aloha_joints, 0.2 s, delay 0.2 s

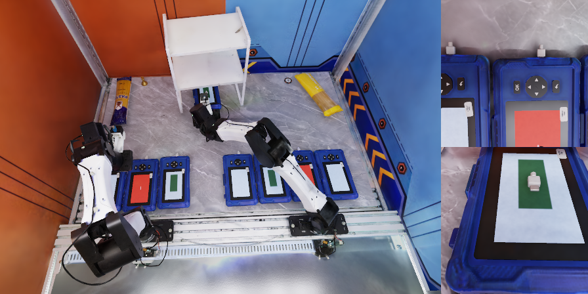R joints 45 150 109 1 33 23, 517 87 13, 85 8 -52, 11 -99 1, 77. L joints 22 60 48 -58 8 21, 213 366 137, 36 0 -93, 0 -100 0, 26. Camera -179 48 912, 50 -2 -87, -4 -100 0
[0.382, 1.045, 0.838, -1.015, 0.145, 0.372, 0.27, 0.793, 2.610, 1.910, 0.018, 0.572, 0.404, 0.79]

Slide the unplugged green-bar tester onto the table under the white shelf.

[0.382, 1.045, 0.838, -1.015, 0.145, 0.372, 0.27, 0.785, 2.621, 1.911, 0.048, 0.554, 0.395, 0.80]
